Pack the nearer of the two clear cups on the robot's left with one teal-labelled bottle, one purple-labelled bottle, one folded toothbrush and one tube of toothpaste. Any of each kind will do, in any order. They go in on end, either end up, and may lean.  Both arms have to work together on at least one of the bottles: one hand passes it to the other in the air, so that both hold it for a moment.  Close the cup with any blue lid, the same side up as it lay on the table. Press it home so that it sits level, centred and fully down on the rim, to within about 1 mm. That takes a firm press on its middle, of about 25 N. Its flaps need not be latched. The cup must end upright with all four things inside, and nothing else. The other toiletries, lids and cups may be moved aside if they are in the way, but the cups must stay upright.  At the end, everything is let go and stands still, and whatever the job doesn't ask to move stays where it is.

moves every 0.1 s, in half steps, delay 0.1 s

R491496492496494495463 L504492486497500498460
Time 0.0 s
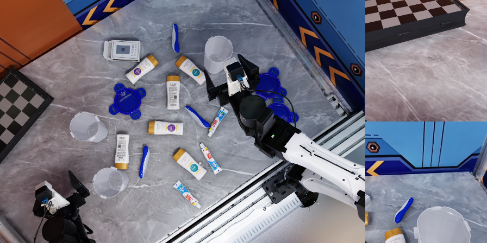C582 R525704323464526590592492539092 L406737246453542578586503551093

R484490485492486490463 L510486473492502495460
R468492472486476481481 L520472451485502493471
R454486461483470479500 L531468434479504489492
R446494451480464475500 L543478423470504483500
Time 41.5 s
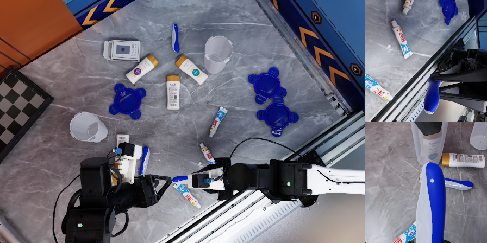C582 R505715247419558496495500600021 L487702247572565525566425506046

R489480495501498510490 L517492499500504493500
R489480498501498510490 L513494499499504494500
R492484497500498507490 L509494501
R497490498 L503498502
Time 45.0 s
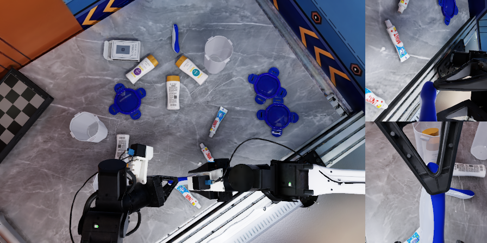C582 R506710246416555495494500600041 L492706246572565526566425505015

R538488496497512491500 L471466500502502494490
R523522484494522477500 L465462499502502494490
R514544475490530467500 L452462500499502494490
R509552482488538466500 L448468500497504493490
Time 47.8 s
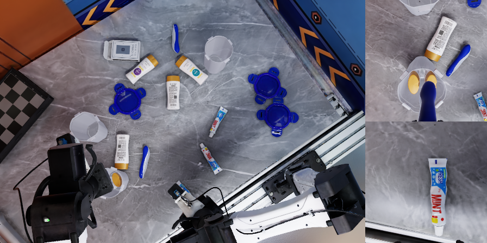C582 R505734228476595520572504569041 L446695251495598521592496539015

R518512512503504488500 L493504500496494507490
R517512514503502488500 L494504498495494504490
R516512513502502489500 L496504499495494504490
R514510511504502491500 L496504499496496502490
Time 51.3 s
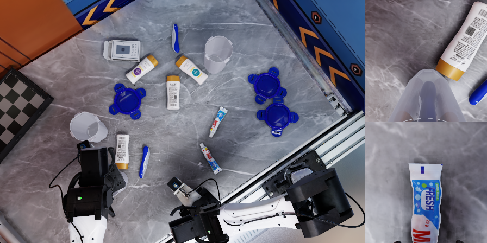C582 R505753232480596521570499571041 L446728249489598517590503543015

R500504500 L501494498506500502490
L501494498
L502494501
hold
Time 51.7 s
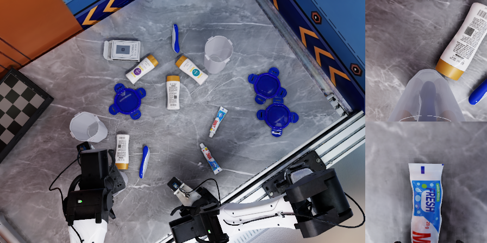C582 R505753232479596521570499572041 L446727249488597519590502543015

hold
hold
hold
R501500498501500498473 L499502497498500499514
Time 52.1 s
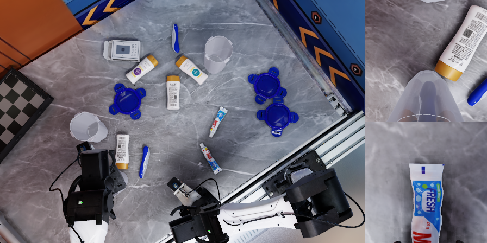C582 R505753232479596521570499572041 L446727249488597520590502543015

R501500498501500498473 L499502497498500499507
R500500500500500500485 L501502498498500499505
hold
hold
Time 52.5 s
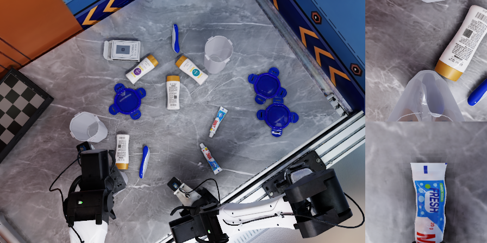C582 R505753232480596521570499572014 L446727249488597520590502543022

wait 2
R500478500 L502482494
R500458500 L504462491
R498438499503488509500 L504426493
R495420497506476523500 L504394501
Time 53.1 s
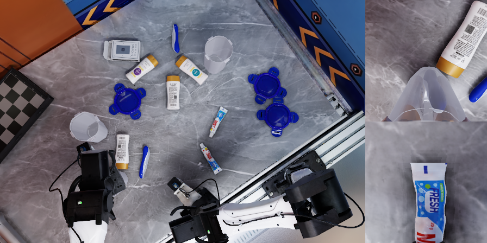C582 R506752232481596521569498572014 L446724248488598518590503543022

R493412503510466533500 L520392499508506484524
R499416509515462536500 L536410488506514468524
R498426518517460537500 L557436478504520457514
R494428524517462537500 L571448479506524451500
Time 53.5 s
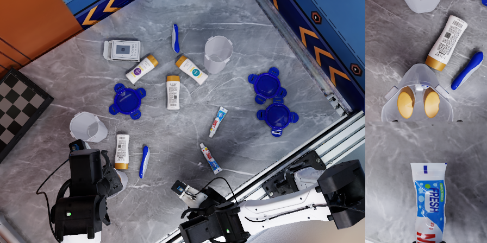C582 R508740233465591520556504582014 L449709249498597524591492540045

R488426526515460539500 L584454485507526449500
R484424525514460540500 L593452489510528447500
R483426530516458541500 L597452494513526447500
R484428528515458543500 L599452495514526445500
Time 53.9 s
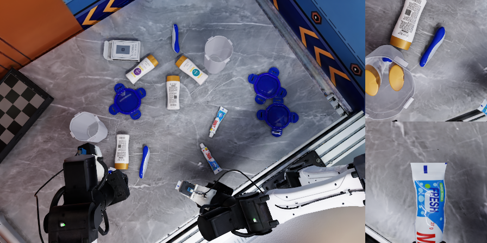C582 R509732238447583517539506592014 L460705247522594525590470531045

R484428525513456542500 L600456496515526443500
R480426523513454542500 L605464497515528443500
R479440510509464534500 L579476499513522458500
R478442505510464533500 L574480503513520461500
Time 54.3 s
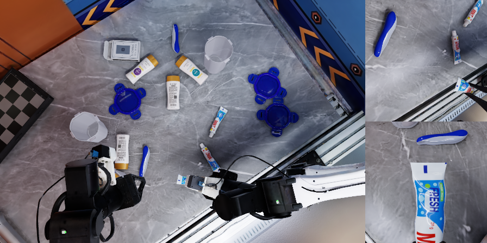C582 R509724245433573512523505597014 L473701245546585525583449522045

R478446500508466532500 L568480506515518462500
R479446503506468530500 L567482503515518462500
R480450501503474528500 L552480505514514471500
R476452494504476527500 L545482508515512474500
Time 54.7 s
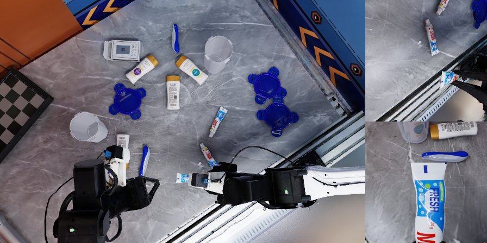C582 R509720247426567506510503599014 L480701245559577524576437515045

R477456492503478525500 L541484510514510475500
R477456492503480525500 L539488506511510476500
R477454495503482525500 L536488507511510476500
R478454493503482525500 L533488507511508479500
